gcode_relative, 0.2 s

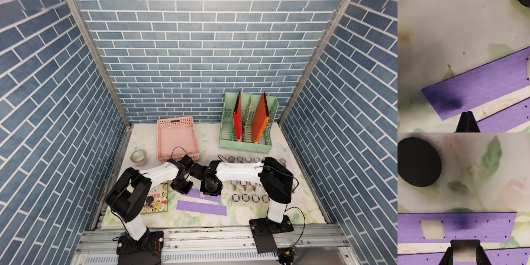R 175 -36 44, 0 -1 -100, -29 -96 1, 23. L 202 94 29, -10 -17 -98, -56 -80 19, 0. Camera -139 68 891, 66 -8 -75, -11 -99 1

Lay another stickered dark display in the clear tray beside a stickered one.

T1 G91 G1 X15.1 Y2.6 Z2.9 A-0.1 B0.1 C1.3 S18.5
T2 G91 G1 X-3.0 Y24.8 Z5.2 A1.2 B-0.8 C-1.7 S41.1
